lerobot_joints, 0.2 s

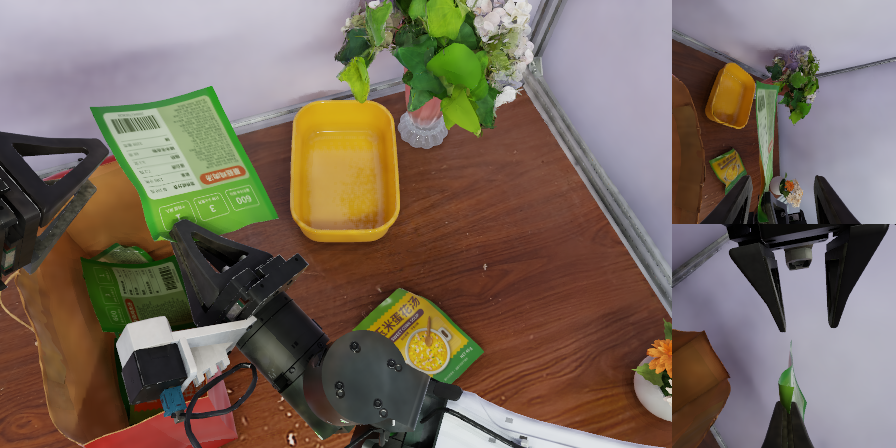R joints 51 97 68 46 23 -63, 377 57 375, 86 45 23, 9 -58 81, 4. L joints -11 102 128 -57 39 -50, 420 111 433, 53 -74 -41, -5 -51 86, 46. Camera 154 -3 774, 44 -14 -89, -31 -95 -1
{"right_j1.pos": 50.6, "right_j2.pos": 97.2, "right_j3.pos": 67.9, "right_j4.pos": 45.8, "right_j5.pos": 22.7, "right_j6.pos": -63.5, "right_grip.pos": 4, "left_j1.pos": -11.5, "left_j2.pos": 102.0, "left_j3.pos": 127.9, "left_j4.pos": -56.6, "left_j5.pos": 38.6, "left_j6.pos": -49.7, "left_grip.pos": 49}

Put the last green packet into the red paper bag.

{"right_j1.pos": 50.6, "right_j2.pos": 97.2, "right_j3.pos": 67.9, "right_j4.pos": 45.8, "right_j5.pos": 22.7, "right_j6.pos": -63.5, "right_grip.pos": 0, "left_j1.pos": -13.8, "left_j2.pos": 108.2, "left_j3.pos": 129.4, "left_j4.pos": -55.4, "left_j5.pos": 35.9, "left_j6.pos": -54.8, "left_grip.pos": 50}
